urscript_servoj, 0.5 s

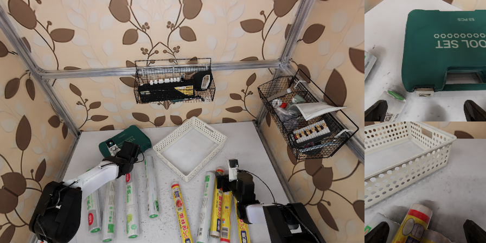R joints 2 87 19 43 -6 0, 369 -274 69, 89 13 -44, 12 -99 -5, 92. L joints -24 110 75 -25 -38 -48, 459 234 96, 60 41 -68, 58 -81 2, 92. Camera -55 -57 869, 70 -3 -72, -7 -100 -2
servoj([0.0311, 1.5262, 0.3244, 0.7466, -0.1006, -0.0012]) # right
rq_move(0) # right
servoj([-0.4229, 1.9230, 1.3094, -0.4381, -0.6546, -0.8329]) # left
rq_move(0) # left

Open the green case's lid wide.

servoj([-0.4269, 1.9360, 1.3323, -0.4915, -0.6853, -0.8492]) # left
